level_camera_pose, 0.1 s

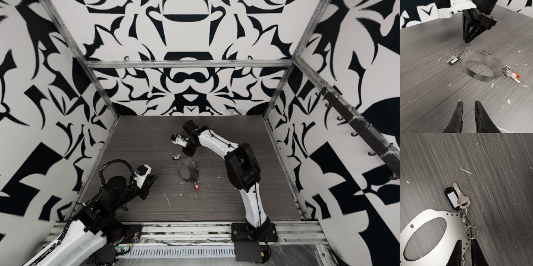R -74 727 441, -39 91 13, 35 1 94, 13. L -214 666 259, 54 47 70, 79 0 -61, 17. Camera 802, 1 78 63, 100 -1 0
R481682360461591513535501594013 L447666315554547570579500439017

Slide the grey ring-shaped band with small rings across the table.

R483669359460591514534501594014
